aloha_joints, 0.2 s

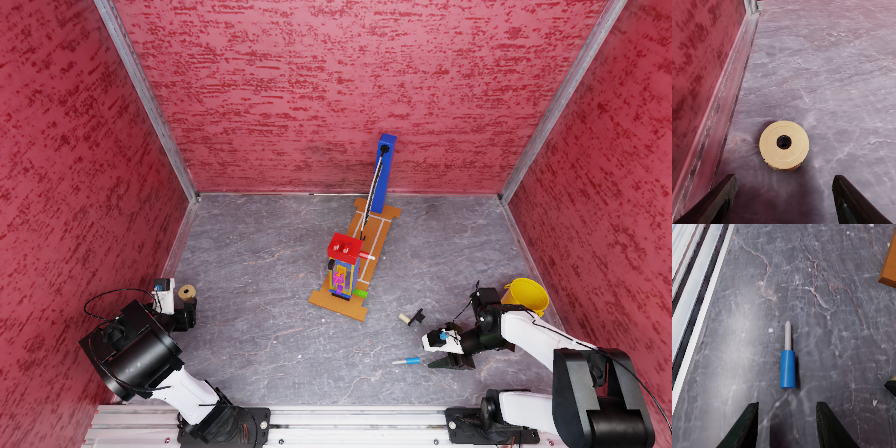R joints 1 74 27 -46 -45 -97, 147 -188 44, -5 70 -71, 100 9 2, 39. L joints 50 96 24 29 40 31, 295 491 34, 86 2 -52, 2 -100 -1, 68. Camera -127 61 893, 64 -1 -77, 0 -100 1
[0.881, 1.673, 0.421, 0.513, 0.704, 0.535, 0.77, 0.011, 1.295, 0.477, -0.810, -0.792, -1.685, 0.44]

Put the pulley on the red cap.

[0.889, 1.695, 0.445, 0.508, 0.737, 0.535, 0.78, 0.013, 1.295, 0.479, -0.813, -0.791, -1.680, 0.43]
